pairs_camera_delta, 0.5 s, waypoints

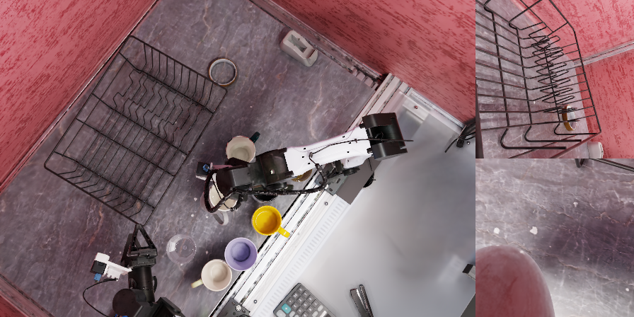R -42 67 1221, -52 17 83, 15 -95 29, 8. L -260 192 1155, -18 -92 34, 38 -38 -84, 94. Camera 1352, 0 -15 -99

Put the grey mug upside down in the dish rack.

R: position x=-31 y=-23 z=-49 rotation rx=-5.5 ry=-23.7 rz=-2.2 grip=-8 | L: position x=+45 y=-19 z=-43 rotation rx=+7.9 ry=+13.9 rz=+8.7
